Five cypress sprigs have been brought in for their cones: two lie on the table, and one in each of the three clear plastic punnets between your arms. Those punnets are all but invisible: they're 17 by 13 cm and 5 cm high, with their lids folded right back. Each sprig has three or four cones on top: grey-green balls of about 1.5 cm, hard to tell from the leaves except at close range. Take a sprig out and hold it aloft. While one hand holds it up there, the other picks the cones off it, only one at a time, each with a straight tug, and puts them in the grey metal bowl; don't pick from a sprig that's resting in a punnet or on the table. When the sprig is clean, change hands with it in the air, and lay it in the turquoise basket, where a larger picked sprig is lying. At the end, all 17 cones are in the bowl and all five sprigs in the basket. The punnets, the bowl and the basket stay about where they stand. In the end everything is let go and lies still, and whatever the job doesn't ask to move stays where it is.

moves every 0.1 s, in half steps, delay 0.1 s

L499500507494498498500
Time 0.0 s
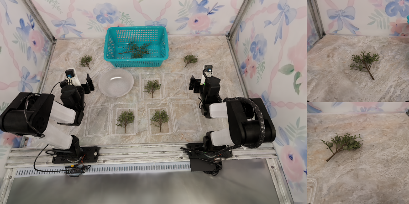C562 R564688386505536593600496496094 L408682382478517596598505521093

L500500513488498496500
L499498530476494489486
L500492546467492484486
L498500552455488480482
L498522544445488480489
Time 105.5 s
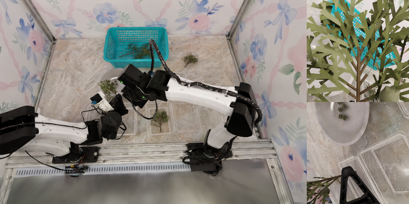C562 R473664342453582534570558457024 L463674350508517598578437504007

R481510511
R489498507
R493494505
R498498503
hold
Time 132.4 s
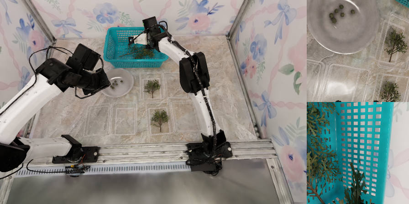C562 R494680448481561577495421561018 L453655352525588541588462528032

R500556510497506490490 L500494500
R498554509497506490490 L500498500497502500500
R498550509499506492490
R497544508498506493490
R497540508499504494490
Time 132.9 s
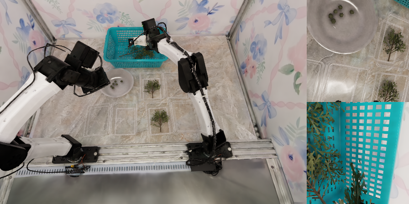C562 R494683448483561577493421561018 L453654352525588540589462527032

R498540509498504496490
R498540509498504496490
R498540509498504496490
R498536506498504496490
R499522502
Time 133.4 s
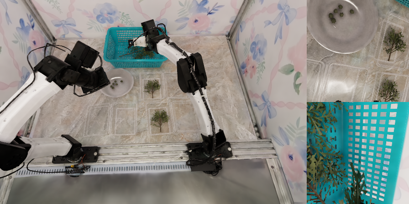C562 R494687449484562577492422562018 L453654352525588540589463527032

R499502502
R498488503
R500488503
R500490503
R502494501
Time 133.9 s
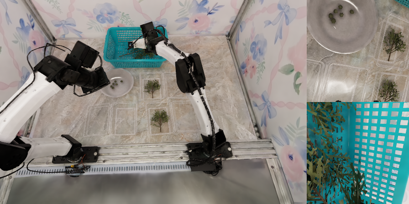C562 R494689449486563577492422562018 L453654352525588540589462527032

R502496501
R500496500
R500496500
R500496500
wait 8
R501490506500500500525
R500484510500500500525
R502476494498500499520
R507488472495500496500
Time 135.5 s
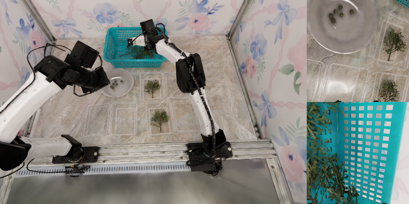C562 R493683451485559579494420559041 L453654352525588540589462527032

R516486444490506500500
R518446428494514508500
R511406440502526520494
R505392455508534529494
R509412466505540532492
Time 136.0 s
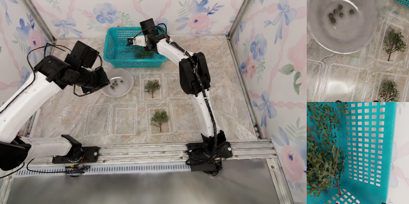C562 R494673443487558580505420559037 L453654352525588540589462527032

R517446468498544532495
R530466468494546531495
R537464468494548531500
R552464467493550532500
R563466465491550531500
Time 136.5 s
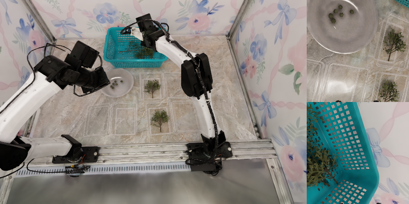C562 R497667439497558582536424555030 L453654352525588540589462527032

R573478466488550531500
R580490466485550529500
R587504467482550526500
R596512466479552527500
R596514466479552527500
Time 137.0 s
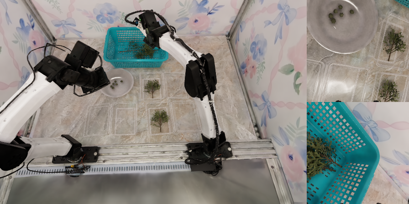C562 R505665435506563578561436547030 L453654352525588540589462527032

R591510462479550527500
R588506459480548525500
R586504458481548528500
R583502459481548528500
R580502459481546531500
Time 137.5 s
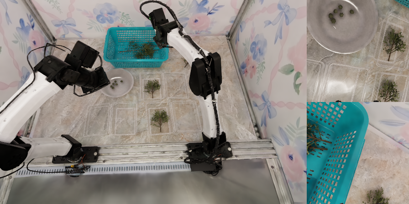C562 R522669431517573566584455528030 L453654352525588540589462527032

R579502458479546530500
R576504455479546530500
R574504454479546530500
R573506453479544530500
R570510453477544530500
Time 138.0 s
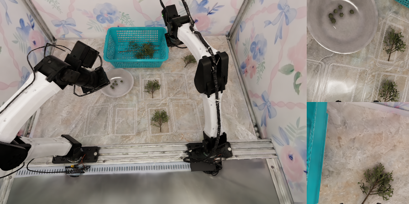C562 R535670428520582554596471508030 L453654352525588540589462527032

R566510455477544530500
R553520458478544528500
R543542458473544527500
R529566459469544527500
R521580463466544527500
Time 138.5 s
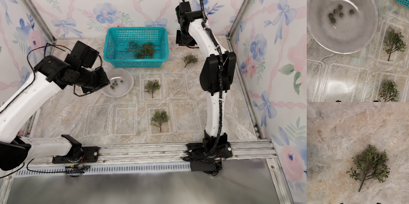C562 R545671424517589543598490482030 L453654352525588540589462527032

R517598468463544524500
R517602465461540520500
R514584465468532515500
R513566467472526513500
R512554469474522510500
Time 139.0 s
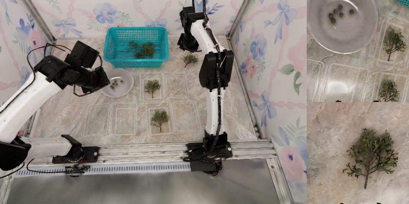C562 R548681423512595529591501459030 L453654352525588540589462527032

R512556471474520510500
R512556471475516506500
R512556469475514506500
R512550469476512504500
R512550471476512504500
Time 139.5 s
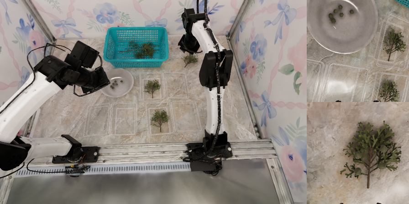C562 R548685423508597523586506449030 L453654352525588540589462527032

R512546471478510503500
R512546471478508503500
R512542469479506501500
R511538470479504501500
R511538470480502500500
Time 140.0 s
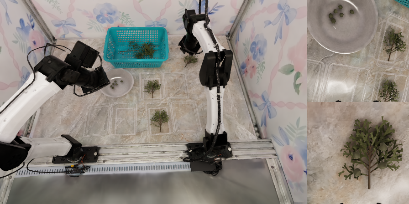C562 R549687423506598521583507445030 L453654352525588540589462527032

R511538470480502497500
R512536471480502497500
R512536471480500497500
R511532476482500496500
R508520481488500499500
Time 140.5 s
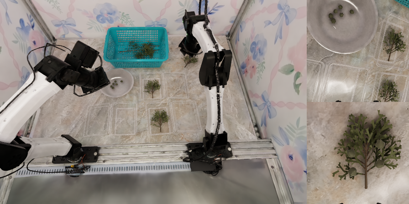C562 R549690421506599516583504444030 L453654352525588540589462527032

R503506490
R499500494
hold
hold
hold
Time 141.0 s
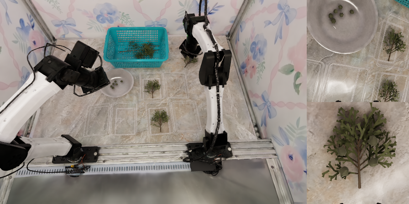C562 R550692419507599512582501443030 L453654352525588540589462527032

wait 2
R499496502
R499496502
R500496503
R500512503500498500500
R502526504498496499500
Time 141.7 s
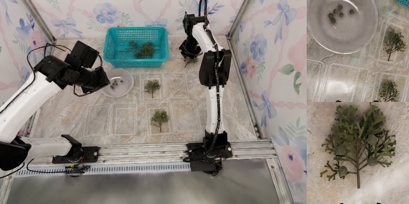C562 R550693419507599511582501443030 L453654352525588540589462527032

R502546504497494500500
R501554506498494499500
R499552507
R500544510
R499538512
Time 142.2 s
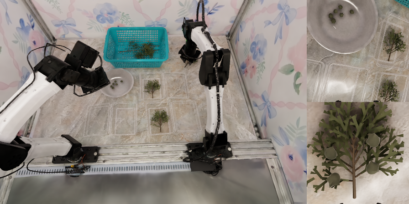C562 R550700417507599508584499445030 L453654352525588540589462527032

R499536512
R499528512
R499524512503498500500
R498526509
R499530504
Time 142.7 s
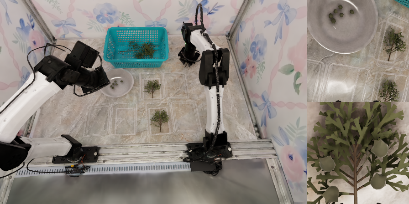C562 R550704418507599510584499446030 L453654352525588540589462527032

R498528503
R498526503
R499524504
R498522503
R499520502
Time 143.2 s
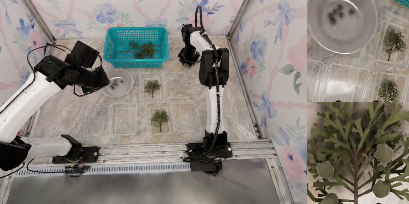C562 R550707418507599510584500446030 L453654352525588540589462527032

R498516503
R498516503
R499516502
R499516502
R499516502
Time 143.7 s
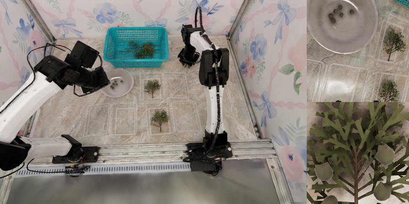C562 R550707418507599510584500446030 L453654352525588540589462527032

R498514499
R500506500
hold
hold
hold
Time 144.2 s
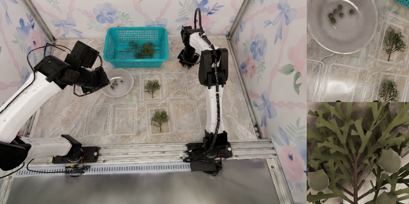C562 R550709418507599509584499446030 L453654352525588540589462527032

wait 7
R500498500500500500470
R499498502500500500470
R500498500500500500489
R500498500500500500495
R502498501500500500495
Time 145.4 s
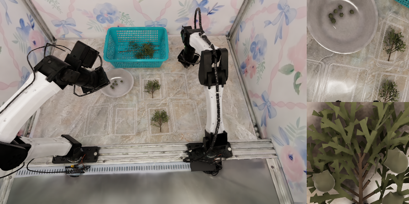C562 R550709418507599509584499446007 L453654352525588540589462527032

R502498501500500500495
R501478506
R500460510
R500434513504500501495
R501422506507500501495
R504418498507500501495
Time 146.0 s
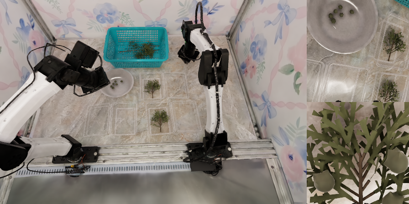C562 R550702421506599513584501446007 L453654352525588540589462527032

R505432494
R504412498514500501495
R501394498522498502495
R502372501528498499495
R502384501526498500495
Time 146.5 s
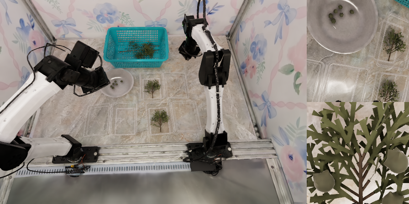C562 R550693421506599516585503447007 L453654352525588540589462527032

R493408489526488490495
R483432476524478479495
R472448468526468470495
R463444476533464467495
R464440487537462466495
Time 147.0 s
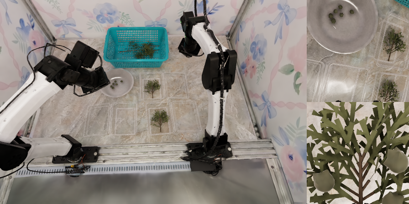C562 R547683415513596525590499457007 L453654352525588540589462527032

R472440493539464467495
R477442494540466465495
R476446491538466464495
R475444490538464464495
R471442492538464464495
